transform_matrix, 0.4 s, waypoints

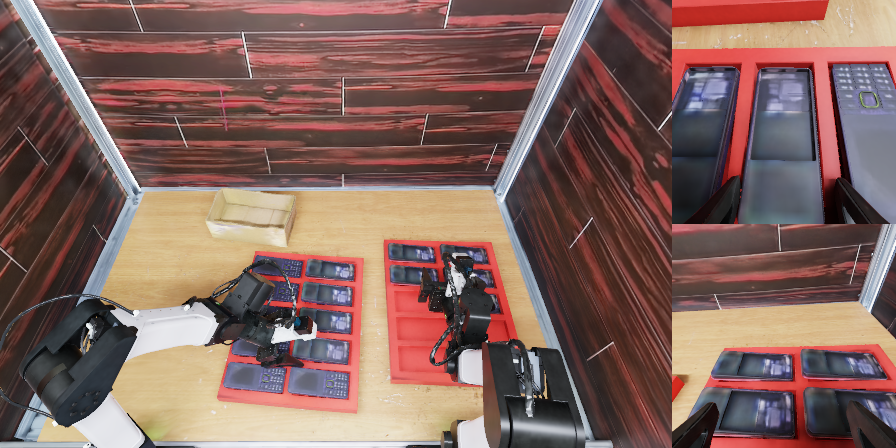R 365 -325 113, 97 1 -24, -1 -100 -6, 89. L 220 10 39, -6 -70 -71, -100 8 0, 65. Camera -109 -79 879, 63 1 -77, 0 -100 -1
right matrix: 0.240 -0.005 0.971 0.365 -0.059 -0.998 0.009 -0.325 0.969 -0.059 -0.240 0.113; gripper: 0.089
left matrix: -0.061 -0.997 -0.055 0.220 -0.706 0.082 -0.704 0.010 0.706 -0.004 -0.708 0.039; gripper: 0.065

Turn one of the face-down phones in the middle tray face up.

right matrix: 0.192 0.027 0.981 0.361 -0.051 -0.998 0.037 -0.314 0.980 -0.057 -0.190 0.127
left matrix: -0.054 -0.997 -0.050 0.222 -0.712 0.074 -0.699 0.013 0.701 -0.002 -0.714 0.036; gripper: 0.023
